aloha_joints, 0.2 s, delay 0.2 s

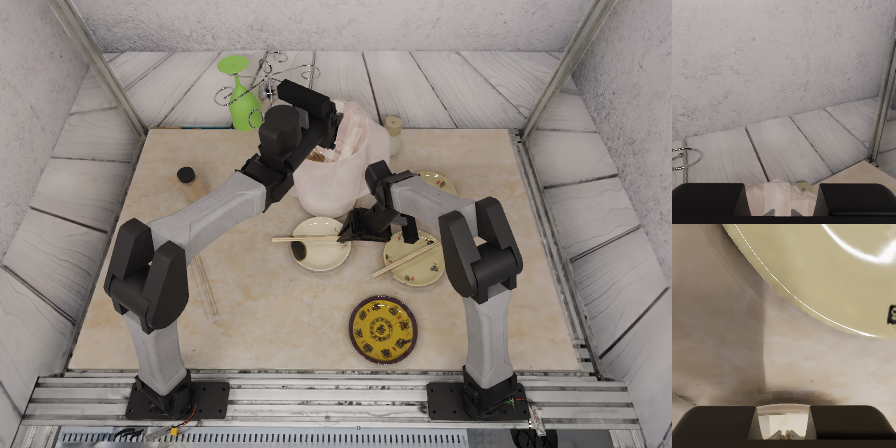R joints 24 123 87 -45 -23 112, 366 -27 36, -3 41 -91, -100 -7 1, 6. L joints -32 112 90 21 0 0, 520 -17 286, 85 -52 -1, -52 -85 1, 12. Camera -82 -18 866, 51 0 -86, 0 -100 0
[-0.553, 1.956, 1.574, 0.371, -0.006, -0.006, 0.16, 0.419, 2.153, 1.519, -0.786, -0.398, 1.955, 0.08]

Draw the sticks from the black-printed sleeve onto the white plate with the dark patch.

[-0.552, 1.963, 1.552, 0.386, 0.002, -0.003, 0.33, 0.402, 2.157, 1.487, -0.760, -0.401, 1.933, 0.04]
